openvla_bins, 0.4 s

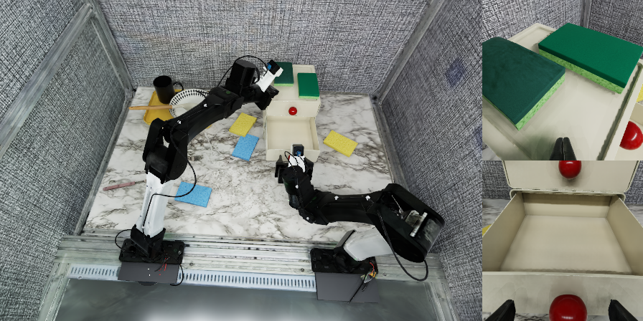R 173 -6 917, 3 -66 75, 100 1 -3, 72. L 119 -239 937, 76 -20 62, 54 72 -43, 0. Camera 900, 0 -54 -84

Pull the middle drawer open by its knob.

127 128 128 128 128 128 255 128 128 128 128 127 129 0
